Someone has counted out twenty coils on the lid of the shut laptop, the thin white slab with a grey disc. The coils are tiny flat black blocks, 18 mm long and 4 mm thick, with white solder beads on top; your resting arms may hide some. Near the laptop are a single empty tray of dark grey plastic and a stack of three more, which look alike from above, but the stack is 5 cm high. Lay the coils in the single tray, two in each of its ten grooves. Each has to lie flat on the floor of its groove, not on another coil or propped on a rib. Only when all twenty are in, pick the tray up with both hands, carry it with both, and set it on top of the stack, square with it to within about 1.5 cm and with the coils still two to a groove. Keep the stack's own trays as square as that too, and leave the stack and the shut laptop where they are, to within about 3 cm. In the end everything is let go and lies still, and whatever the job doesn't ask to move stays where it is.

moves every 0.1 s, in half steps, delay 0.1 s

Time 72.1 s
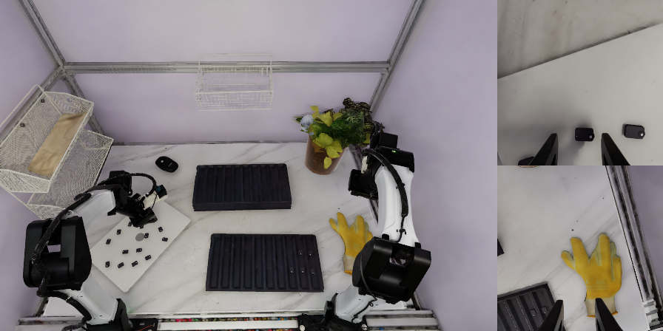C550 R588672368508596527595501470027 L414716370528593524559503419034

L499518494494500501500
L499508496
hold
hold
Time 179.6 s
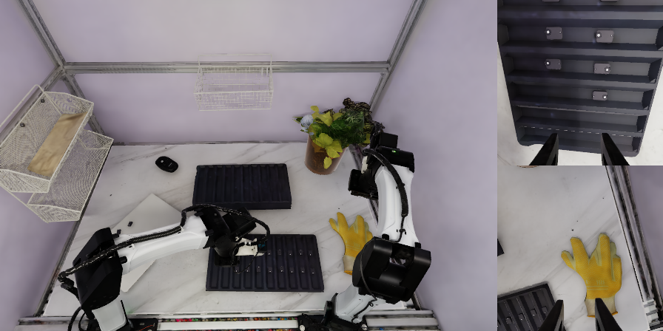C550 R588672368508596527595501470027 L485705332513599509500509400033

L329502553505518515500
L330506549503522517500
L333506552503524517500
L336508550503526517500
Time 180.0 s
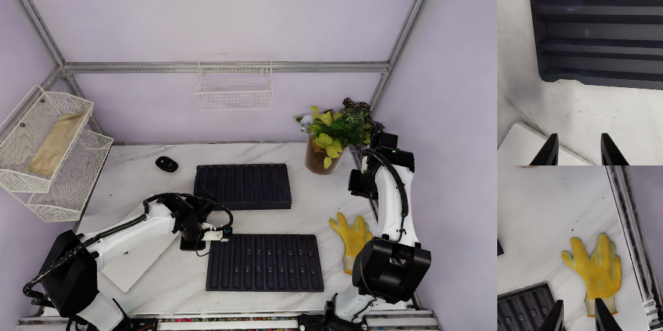C550 R588672368508596527595501470027 L458705343506599510499510401033

L336510548501526514500
L337510546501528514500
L340512549502528513500
L344514552504530513500
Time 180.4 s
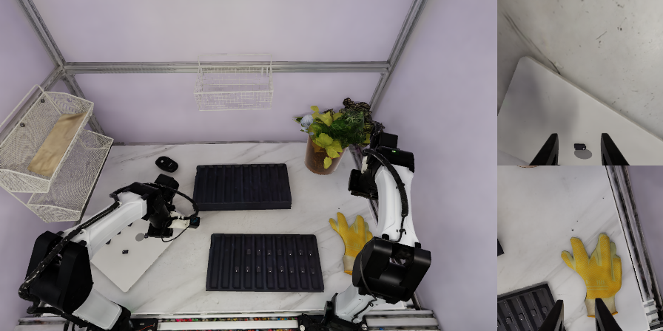C550 R588672368508596527595501470027 L430707354498600510495510401033

L352522553502530513500
L357528556500530512500
L380524555500528510500
L399518550502526509500
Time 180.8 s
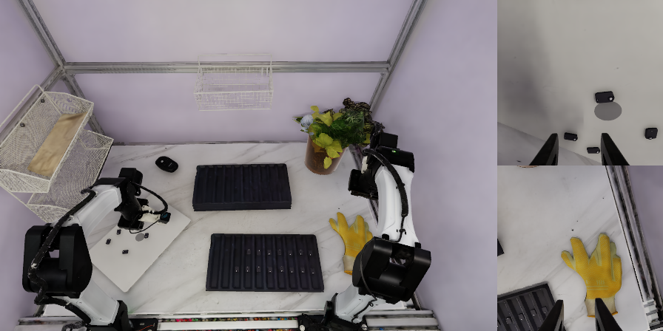C550 R588672368508596527595501470027 L404711361493599508489507401033

L434514534501522504500
L459514523500518502500
L484510511500514500500
L493504505502510500500
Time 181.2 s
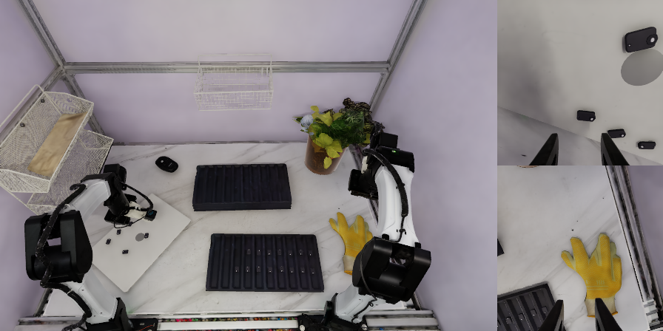C550 R588672368508596527595501470027 L393714367491599508481506402033

L495500503502506500500
hold
hold
hold
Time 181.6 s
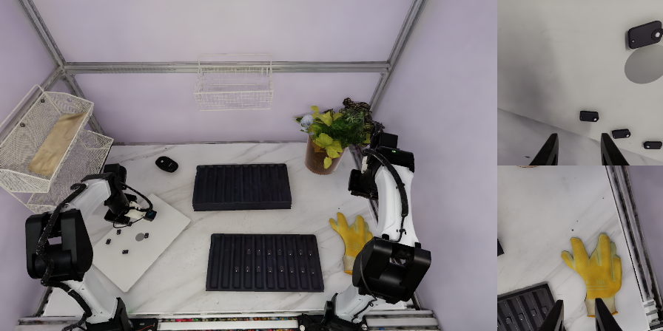C550 R588672368508596527595501470027 L393714368490599508479506402033

L499514494496502497500
L500530488491502496500
L503538486487500495500
L505540485487500495500
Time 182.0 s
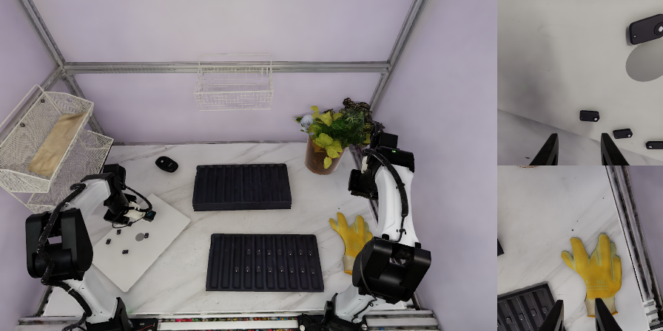C550 R588672368508596527595501470027 L392715368490599507478505403033

L505528487491500496500
L504514491
L504508491
L504508489
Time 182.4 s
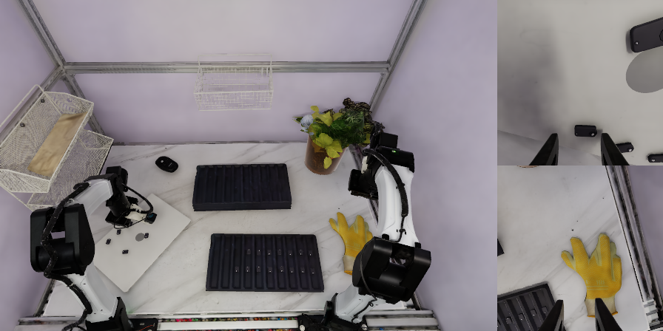C550 R588672368508596527595501470027 L392719367491600504478502402033

L504508489
L504508489
L506508489
L506508491
L505506493
L503504496
L503504496
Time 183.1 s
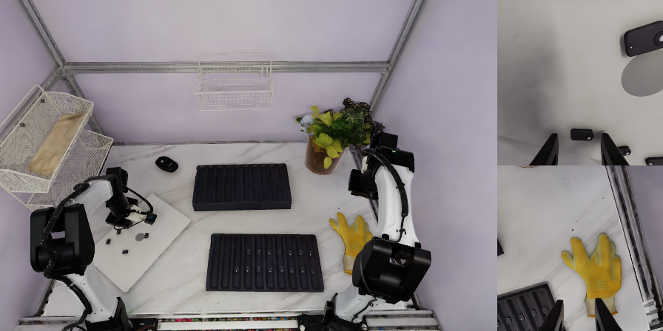C550 R588672368508596527595501470027 L393719366492600503478501402033

hold
hold
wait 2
L500500500500500500476
L500498500500500500476
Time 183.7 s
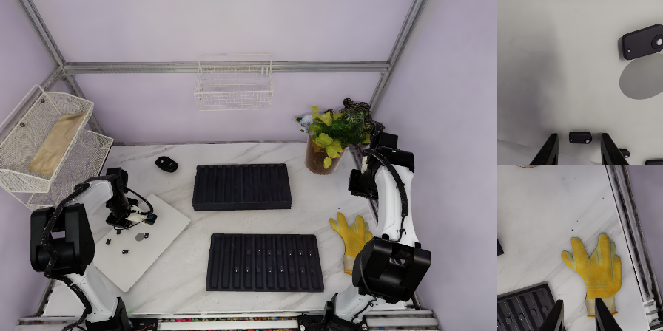C550 R588672368508596527595501470027 L393720366492600502478501402028

L499478506508500501487
L498458510514500503493
L510436510520500504493
L522414510526498503493
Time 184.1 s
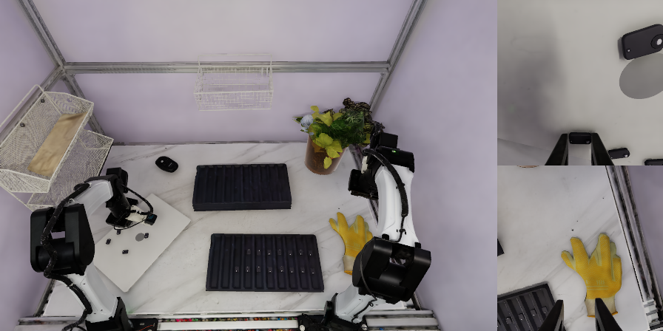C550 R588672368508596527595501470027 L393719366492600504478502402017

L562416495523496498490
L597430480515494495490
L634456460506492491490
L650474451500486488490
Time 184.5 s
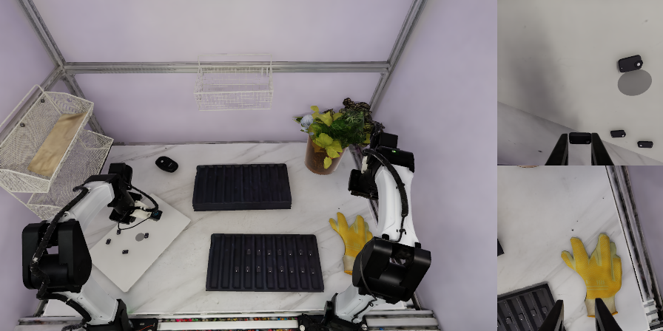C550 R588672368508596527595501470027 L403708366492599514477512404017

L654482450499482486490
L656484452497478485490
L653484454499474486490
L655484456499474486490
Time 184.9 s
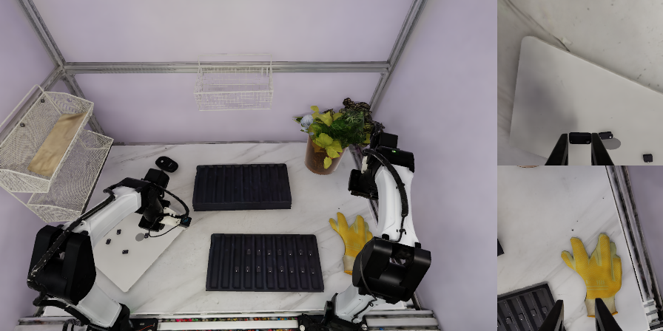C550 R588672368508596527595501470027 L429708358498599511477510403017

L656486462499472486490
L659488469499472486490
L660494471499472486490
L660498469499474486490
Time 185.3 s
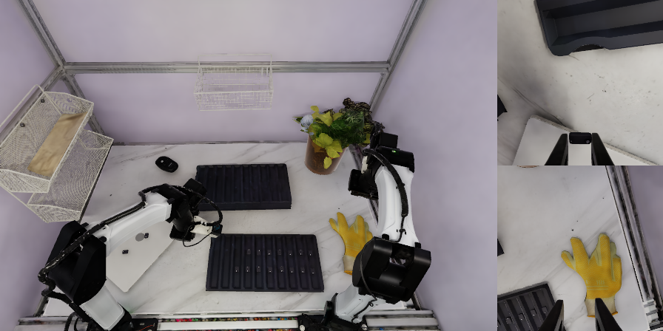C550 R588672368508596527595501470027 L455709350502600508483508402017

L656502470498474487490
L652506472498474489490
L630508480497476493490
L607510482497478495490
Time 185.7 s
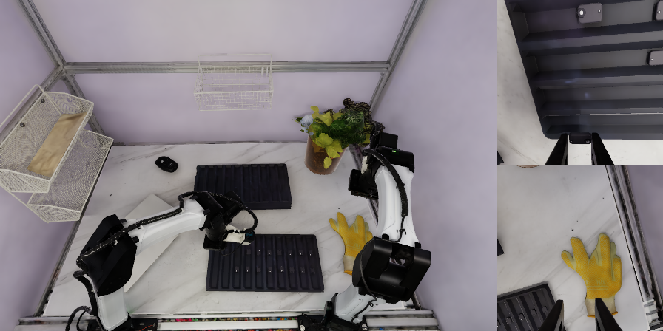C550 R588672368508596527595501470027 L480712343505600505489505401017

L567506490498482498490
L542500496498486498490
L522492500500490498490
L517486505503494496490
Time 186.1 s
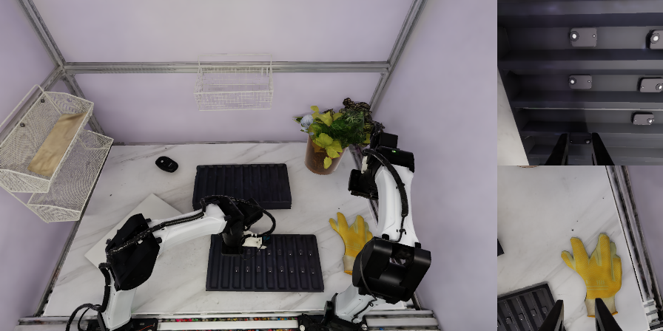C550 R588672368508596527595501470027 L490716340504600502496502400017

L515484505505496497490
L515484505
L515484505505498497490
L515484505505500497490
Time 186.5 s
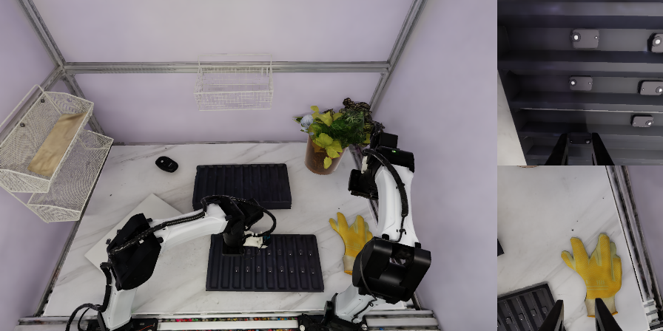C550 R588672368508596527595501470027 L490716340504600502498502400017

L513488507
L505494505
hold
hold
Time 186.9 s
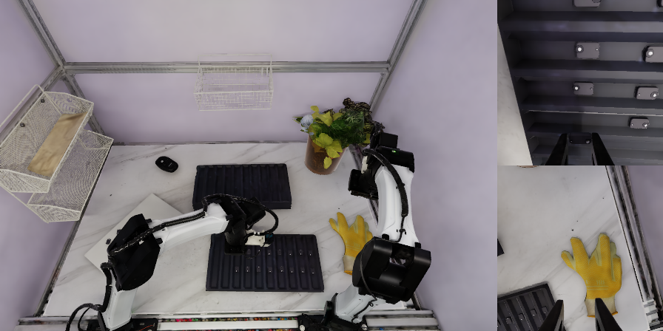C550 R588672368508596527595501470027 L492714340506600503498503400017

hold
hold
hold
L500512500498500502490
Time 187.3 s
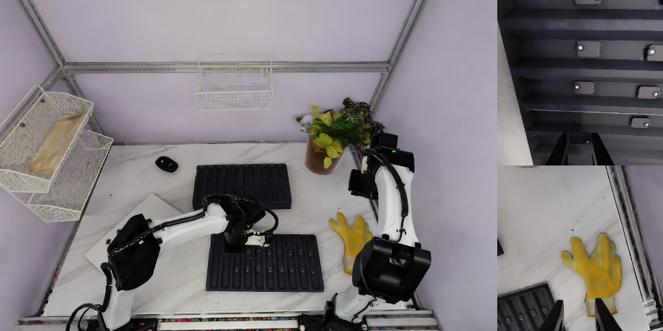C550 R588672368508596527595501470027 L492714341505600504498504400017

L498526498495498505490
L497534495495498507490
L495536495495500507490
L497524495495500505490
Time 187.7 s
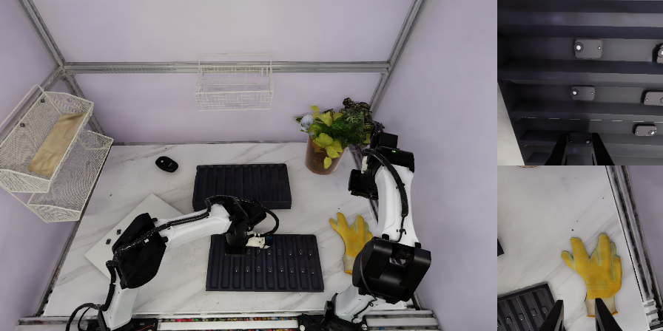C550 R588672368508596527595501470027 L491718340502600501498501400017

L498518498
L498510498
L500504498
L500502498500500500514
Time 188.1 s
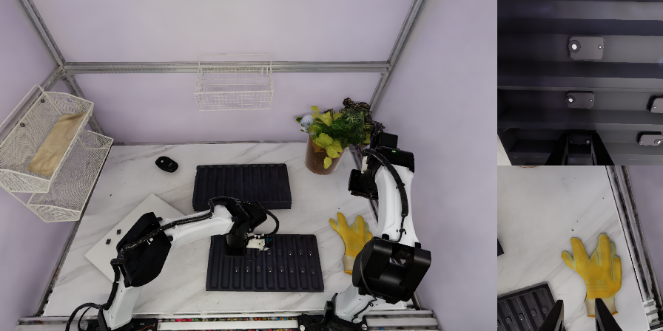C550 R588672368508596527595501470027 L491721340500600500498500400017

L500500498500500500511
L506474503505500493509
L511448506508500487500
L505420507514496480506
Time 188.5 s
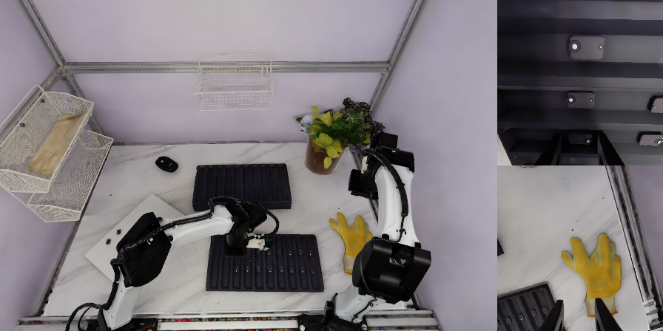C550 R588672368508596527595501470027 L491721340500600500498500400028

L500394510517492475506
L464388509517474473500
L424408504512460478500
L376446501503438486500
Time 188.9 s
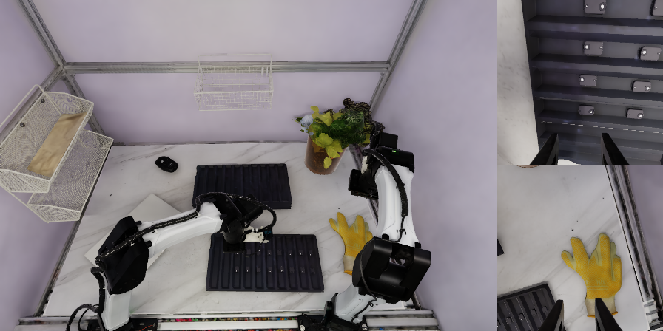C550 R588672368508596527595501470027 L490707341510599508504507400033

L353468505498424491500
L339486500493416495500
L338494498493412497500
L336502494493410497500
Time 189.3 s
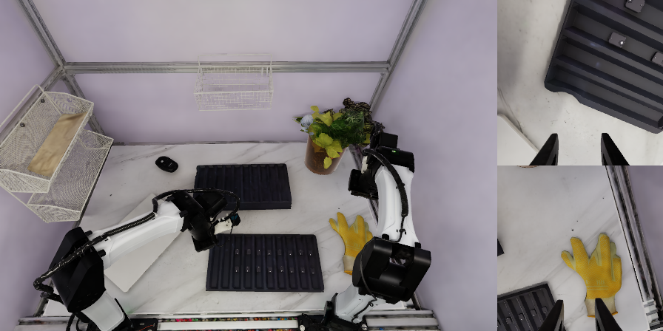C550 R588672368508596527595501470027 L465703341509599510541506409033

L336508494492410499500
L337516492494410497500
L339520492496412497500
L345526491501416496500
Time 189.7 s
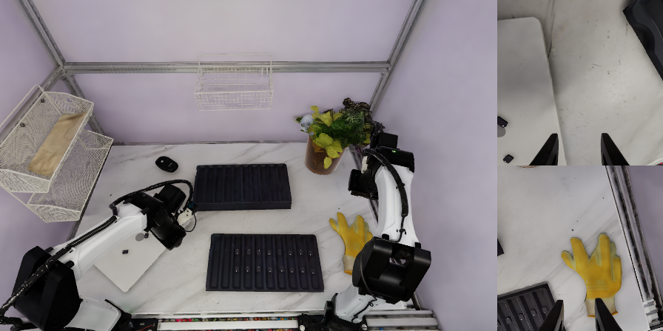C550 R588672368508596527595501470027 L438704342504600509580503440033

L354528497503420496500
L364530499505426497500
L371528504507432497500
L391526506509444498500
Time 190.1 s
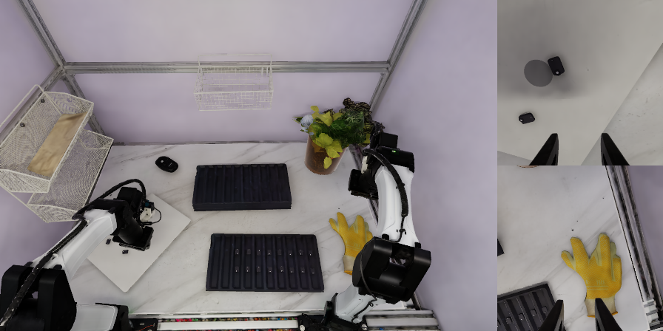C550 R588672368508596527595501470027 L412709340499600506598502482033

L409526507508452500500
L442526505506468499500
L465528504504480499500
L484520501504490499500
